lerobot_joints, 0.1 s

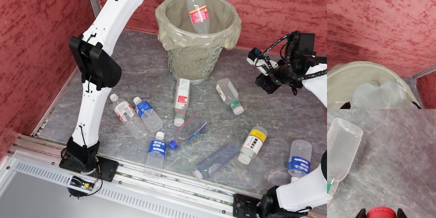R joints 8 95 76 -38 -6 -48, 417 -232 152, 53 17 -83, 74 -57 36, 29. L joints -16 131 153 -44 13 -33, 580 95 374, 81 -47 -37, -20 -80 57, 58. Camera -120 2 701, 51 13 -85, 25 -97 0
{"right_j1.pos": 7.8, "right_j2.pos": 94.5, "right_j3.pos": 75.9, "right_j4.pos": -37.8, "right_j5.pos": -6.2, "right_j6.pos": -48.0, "right_grip.pos": 32, "left_j1.pos": -16.2, "left_j2.pos": 130.7, "left_j3.pos": 153.3, "left_j4.pos": -44.2, "left_j5.pos": 12.6, "left_j6.pos": -32.9, "left_grip.pos": 63}

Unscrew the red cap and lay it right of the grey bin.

{"right_j1.pos": 6.2, "right_j2.pos": 105.4, "right_j3.pos": 88.0, "right_j4.pos": -54.9, "right_j5.pos": -4.1, "right_j6.pos": -45.0, "right_grip.pos": 18, "left_j1.pos": -18.4, "left_j2.pos": 131.8, "left_j3.pos": 151.2, "left_j4.pos": -43.2, "left_j5.pos": 11.2, "left_j6.pos": -24.4, "left_grip.pos": 35}
